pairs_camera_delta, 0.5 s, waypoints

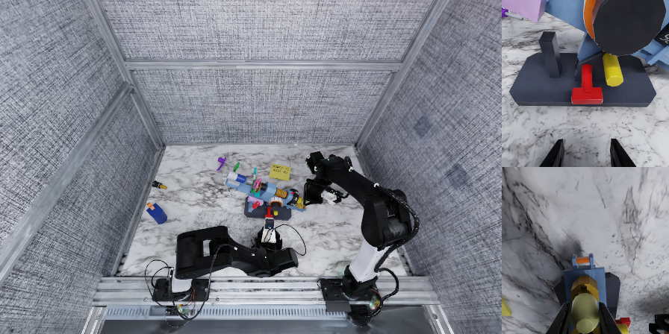R 237 146 892, -18 62 76, -18 74 -65, 23. L 72 260 858, 8 -44 89, 100 4 -7, 40. Camera 878, 0 -63 -78

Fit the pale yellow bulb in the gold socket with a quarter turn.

R: position x=-1 y=-1 z=+0 rotation rx=+0.3 ry=-0.3 rz=-0.2 grip=+11 | L: position x=+0 y=+0 z=+0 rotation rx=+0.0 ry=+0.0 rz=+0.1 grip=-1
